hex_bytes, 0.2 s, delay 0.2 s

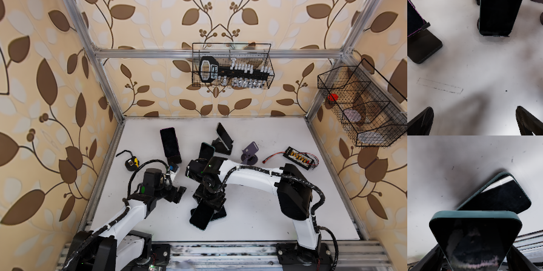R 17 813 325, -11 98 -14, 87 2 -49, 71. L -125 821 422, 40 69 61, 85 -3 -53, 93. Camera 885, 0 76 65, 100 0 0

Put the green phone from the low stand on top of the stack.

8027FA801800800800AEE7F88048067F8805805000
